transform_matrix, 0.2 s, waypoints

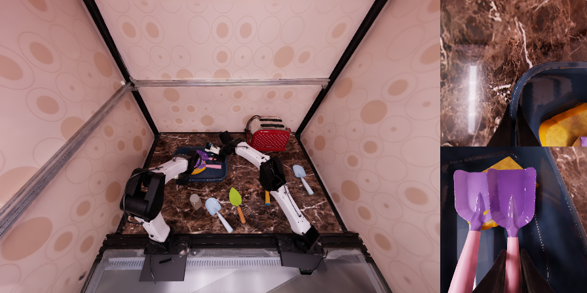R 467 101 46, 11 61 -79, 98 -20 -2, 20. L 308 297 56, 11 43 -89, 99 0 12, 4. Camera -54 64 798, 64 -1 -77, -1 -100 0
right matrix: 0.171 0.979 0.110 0.467 0.768 -0.202 0.607 0.101 0.617 -0.019 -0.787 0.046; gripper: 0.020
left matrix: -0.058 0.992 0.110 0.308 0.901 0.005 0.434 0.297 0.430 0.125 -0.894 0.056; gripper: 0.004

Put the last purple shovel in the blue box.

right matrix: 0.141 0.984 0.108 0.467 0.741 -0.177 0.648 0.110 0.657 -0.011 -0.754 0.050; gripper: 0.000
left matrix: -0.058 0.992 0.110 0.308 0.901 0.005 0.434 0.297 0.430 0.124 -0.894 0.056; gripper: 0.000
